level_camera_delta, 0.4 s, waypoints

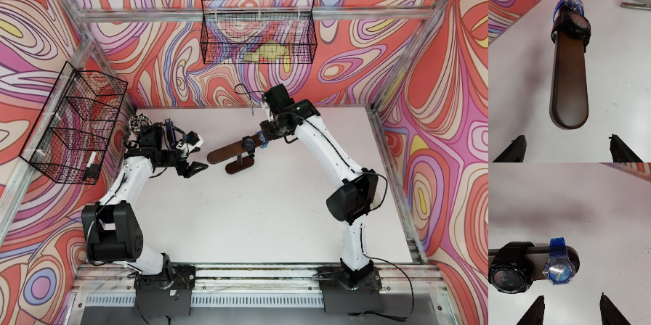R 78 725 532, -19 89 42, 93 2 36, 48. L -171 766 453, 74 58 34, 43 -2 -90, 74. Camera 938, -2 87 49, 100 2 0

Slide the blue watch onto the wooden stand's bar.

R502505500499500499499 L500497500501500500499
